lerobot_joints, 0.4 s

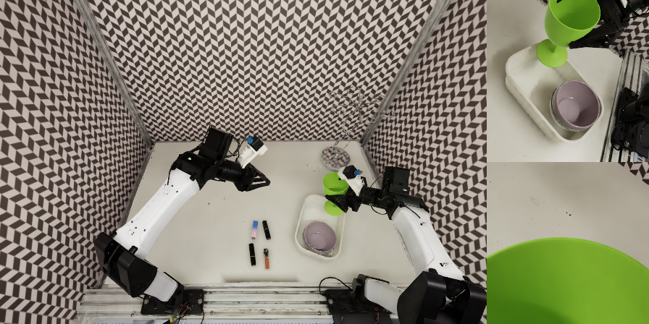R joints -15 68 52 -36 -52 -51, 310 -248 210, 57 66 -49, 79 -61 8, 79. L joints -31 87 92 -49 45 4, 270 7 324, 7 -86 -51, -84 -32 44, 26. Camera -110 59 876, 63 1 -77, 0 -100 -2
{"right_j1.pos": -14.5, "right_j2.pos": 67.9, "right_j3.pos": 52.1, "right_j4.pos": -35.6, "right_j5.pos": -51.7, "right_j6.pos": -50.6, "right_grip.pos": 84, "left_j1.pos": -31.4, "left_j2.pos": 87.4, "left_j3.pos": 91.8, "left_j4.pos": -49.2, "left_j5.pos": 44.7, "left_j6.pos": 4.4, "left_grip.pos": 28}

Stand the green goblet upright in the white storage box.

{"right_j1.pos": -18.6, "right_j2.pos": 62.2, "right_j3.pos": 42.7, "right_j4.pos": -16.7, "right_j5.pos": -62.6, "right_j6.pos": -32.9, "right_grip.pos": 41, "left_j1.pos": -31.4, "left_j2.pos": 87.4, "left_j3.pos": 91.8, "left_j4.pos": -49.2, "left_j5.pos": 44.7, "left_j6.pos": 4.4, "left_grip.pos": 28}
